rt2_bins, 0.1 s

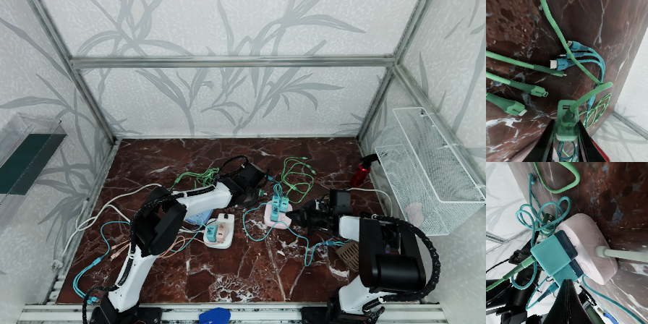R 312 -195 69, 40 79 -46, -58 -18 -80, 1. L 422 -76 43, 55 -28 -79, 77 -21 61, 26. Camera -130 -42 889, 64 1 -77, 0 -100 -1

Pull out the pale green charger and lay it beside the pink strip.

0 128 128 128 128 128 128 249 129 127 129 127 127 128 144
